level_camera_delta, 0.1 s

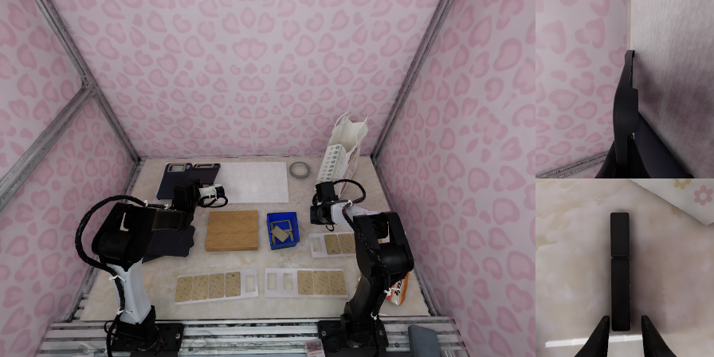R 205 867 519, 3 90 44, 100 -1 -4, 29. L -286 799 641, -2 37 93, 1 93 -37, 7. Camera 890, 0 77 64, 100 0 0

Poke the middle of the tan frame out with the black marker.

R498453496502500501501 L503504500499502501496
